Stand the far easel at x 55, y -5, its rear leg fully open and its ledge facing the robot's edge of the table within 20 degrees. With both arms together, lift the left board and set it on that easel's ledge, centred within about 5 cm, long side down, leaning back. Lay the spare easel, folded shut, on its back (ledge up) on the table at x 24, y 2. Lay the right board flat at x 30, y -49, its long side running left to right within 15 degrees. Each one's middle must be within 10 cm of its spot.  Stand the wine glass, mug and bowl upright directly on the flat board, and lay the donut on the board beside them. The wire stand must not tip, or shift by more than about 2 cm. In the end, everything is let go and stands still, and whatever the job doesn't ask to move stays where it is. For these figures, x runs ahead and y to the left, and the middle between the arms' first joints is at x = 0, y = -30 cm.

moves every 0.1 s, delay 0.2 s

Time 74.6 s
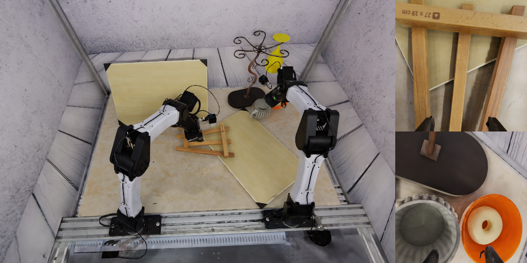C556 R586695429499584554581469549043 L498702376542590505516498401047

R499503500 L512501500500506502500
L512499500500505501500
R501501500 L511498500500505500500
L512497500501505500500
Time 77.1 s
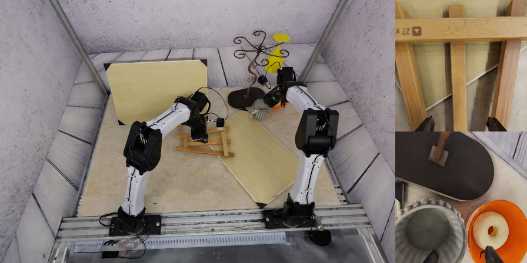C556 R584696430495584554581472552043 L503706377535593500504498400047

R496501498501474502500
R493501503501472503500
R490500506501472503500
R489499506501477503500
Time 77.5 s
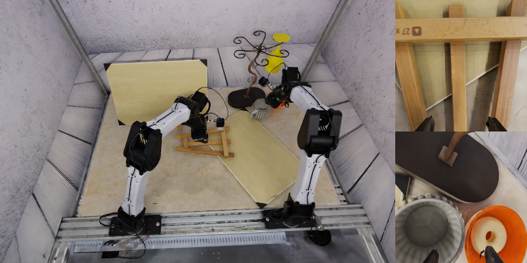C556 R585696429485583553571471565043 L503706377535593500504498400047

R489499503500480503500
R490498503499481504500
R491498505499482504500
R493500504498483504500
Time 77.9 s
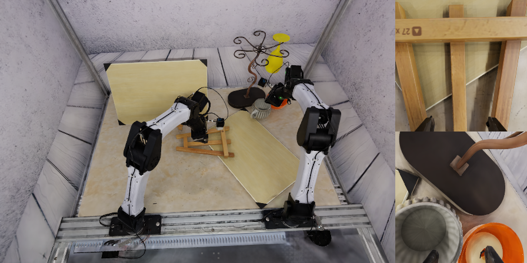C556 R584696432474582551556470577043 L503706377535593500504498400047

R493502497497488504500
R493502494497492504500
R493502492497495503500
R494501494497496503500
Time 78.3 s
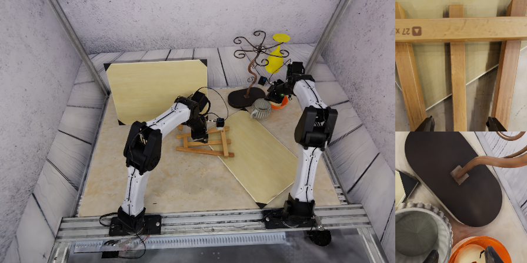C556 R584695435467581548546469583043 L503706377535593500504498400047

R495500495498497503500
R495500496498498503500
R496499497498498503500
R498500499
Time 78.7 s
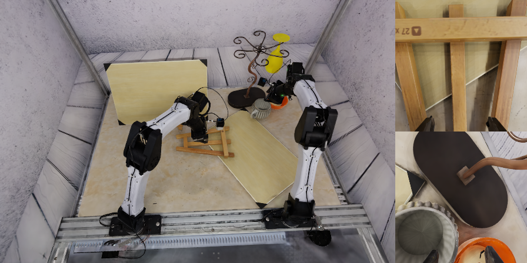C556 R583696434465582546544471585043 L503706377535594500504498400047

hold
hold
R501502499
hold
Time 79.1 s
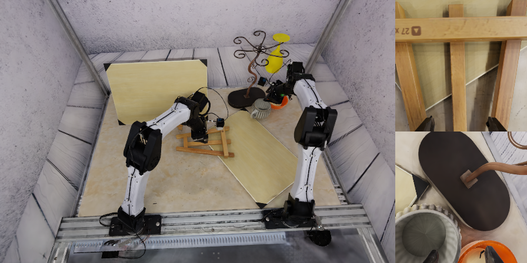C556 R582695434463581544543473586043 L503706377535594500504498400047

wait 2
R500510505 L503512501
R499521509 L506525502
R499528512 L508534503500499500500
R498528514 L510539504
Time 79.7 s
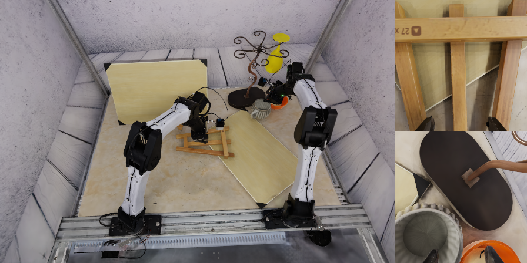C556 R582698434463582543543474586043 L503708377536593500504499400047

R498520512 L510537504
R499511511504501499500 L508532503
R500507508503501499500 L505522503
R500510506 L503516503
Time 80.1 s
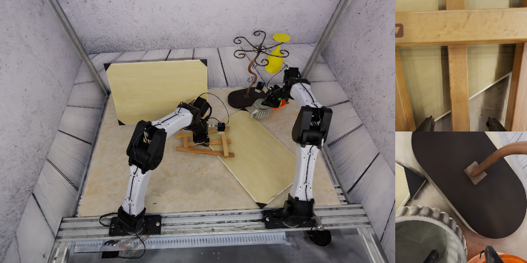C556 R582705436462582543543475587043 L505715378536593500503499400047

R500511503 L502514502
R499511502 L501515500498497501500
R500511501 L501516499498497502500
R500511501 L500516498497498502500
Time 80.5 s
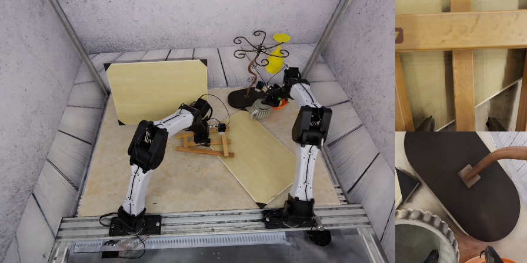C556 R582705438462581545543472586043 L506717379537593502503501400047

R500511501 L500515499498498502500
R500512501 L500514499498498502500
R500512500498501498460 L500514499498498502460
R500511500498501498460 L500513499497499502460
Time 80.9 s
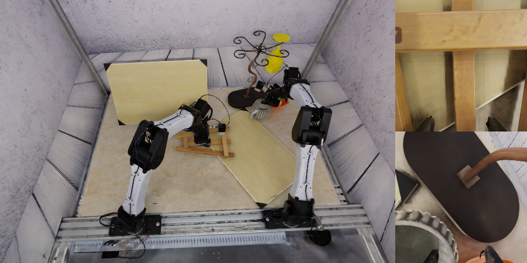C556 R582705438461580545543472586043 L507718379537593503504501400047

R501509500499501498477 L500513498497499502473
R501508500499502498491 L500512499498499502483
R501508500499502498491 L499512499498499502483
R501508500499501498491 L499512499498499502483
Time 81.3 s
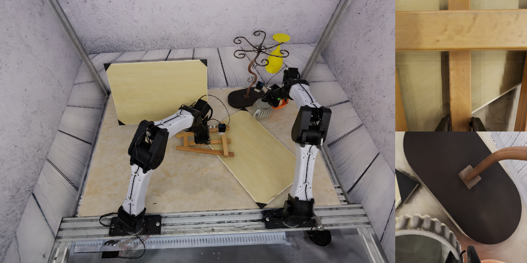C556 R582706438461580545543473586010 L507718379537593502505501400018

R501508499 L499498492
R501508499 L499484486
R501508499 L499480483
R500508499 L494469477
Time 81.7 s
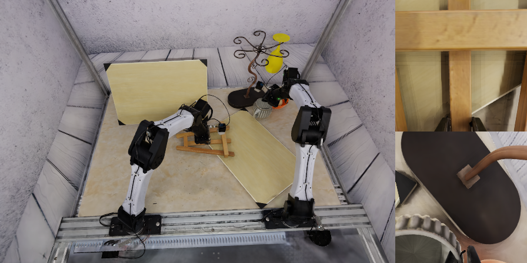C556 R582706439462580545544472586010 L507718379537593502506500400018

R500507499 L489457471
R500507499 L489458477
R500498498 L479458482502497499490
R500488497 L472462486505493497490
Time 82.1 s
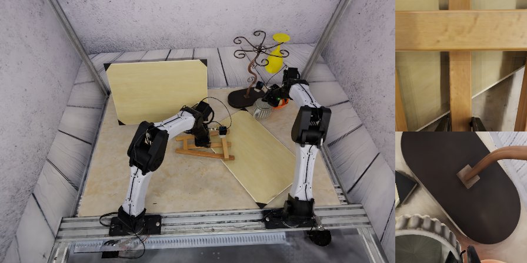C556 R582706439462580545544472586010 L506717372534594498506496400019

R500482496 L467466484505492497490
R499474494 L464467489506490496490
R498467492 L465469496508490495490
R496460492 L463473495508490495490
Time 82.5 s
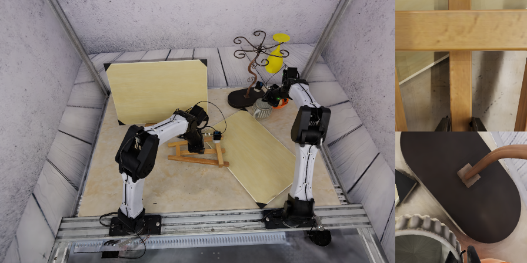C556 R582706438464582545544473586010 L497713363531595496510492401019

R491456485502499502491 L462475493508490495490
R487453478504499502491 L462476493508490495490
R484450471505499502491 L462477494509491495490
R480449466505499502491 L462478496509491496490
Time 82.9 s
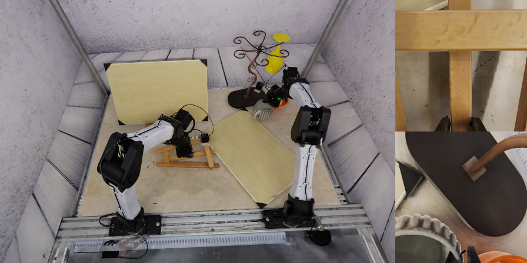C556 R583706436465584541544476586010 L484712357531595499521492403019

R478448468508499503491 L461480497509491496490
R474450467508498504491 L461482497508492497490
R470456464507497505491 L460484498508492497490
R473456468510498504491 L459485499508492497490
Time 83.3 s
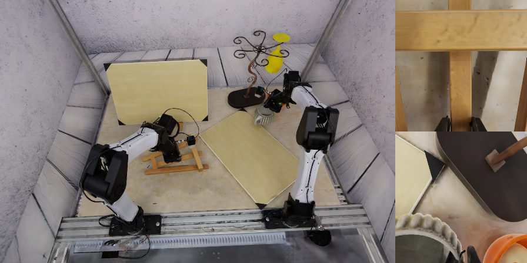C556 R581704424468586539544477587010 L471711352532595504533493406019

R477457469511499504491 L459487498508492497490
R479459471511500504491 L459488499508493498490
R480460475512500503491 L460488500507493498490
R481461477512500503491 L460489501507494498490
